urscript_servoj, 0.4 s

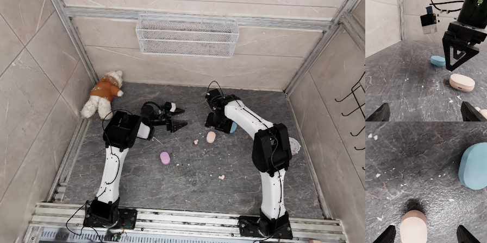R joints 27 126 104 -62 9 43, 419 -130 66, 17 -9 -98, -31 -95 4, 69. L joints -12 143 72 71 67 -3, 464 43 74, 18 -98 1, -98 -18 5, 79. Camera -84 40 869, 55 1 -83, 5 -100 3
servoj([0.4726, 2.1925, 1.8085, -1.0758, 0.1574, 0.7544]) # right
rq_move(66) # right
servoj([-0.2090, 2.4917, 1.2610, 1.2376, 1.1710, -0.0484]) # left
rq_move(41) # left

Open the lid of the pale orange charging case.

servoj([0.5405, 2.1465, 1.7248, -1.0422, 0.1244, 0.7897]) # right
rq_move(64) # right
servoj([-0.1516, 2.4594, 1.1897, 1.2771, 1.0889, 0.0291]) # left
rq_move(38) # left
